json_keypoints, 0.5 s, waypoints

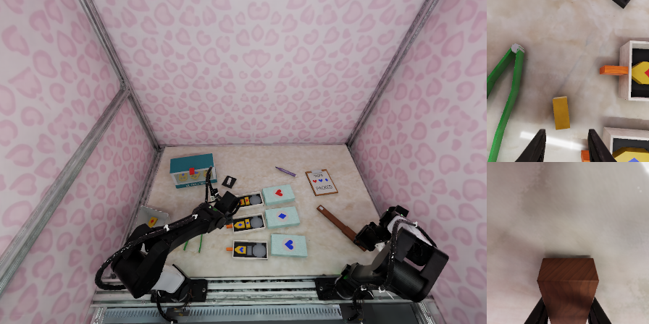R 174 -422 20, 17 11 -98, -62 78 -1, 34. L 271 168 56, 47 9 -88, 23 -97 3, 40. Camera -112 66 893, 64 0 -77, -1 -100 0
{"right": {"points": [154.2, -435.4, 137.3, 190.9, -442.7, 20.1, 157.6, -400.6, 19.4]}, "left": {"points": [215.2, 157.7, 161.7, 278.3, 139.2, 56.9, 264.5, 197.4, 55.4]}}

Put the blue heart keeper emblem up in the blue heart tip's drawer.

{"right": {"points": [154.4, -435.2, 136.8, 180.9, -428.7, 19.5, 168.5, -413.0, 19.3]}, "left": {"points": [219.3, 159.4, 159.4, 284.8, 149.1, 55.0, 266.5, 205.9, 55.0]}}
